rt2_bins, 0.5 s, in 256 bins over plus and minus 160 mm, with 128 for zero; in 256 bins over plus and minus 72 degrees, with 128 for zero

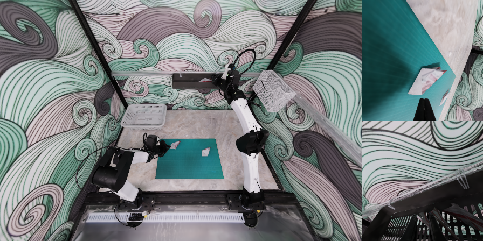R 659 -162 415, 96 29 -5, 20 -78 -59, 16. L 329 145 40, 49 -60 -63, 41 -48 78, 0. Camera -58 59 800, 65 0 -76, 0 -100 0

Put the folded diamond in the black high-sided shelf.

0 102 121 131 128 129 128 210 128 128 128 128 128 128 255
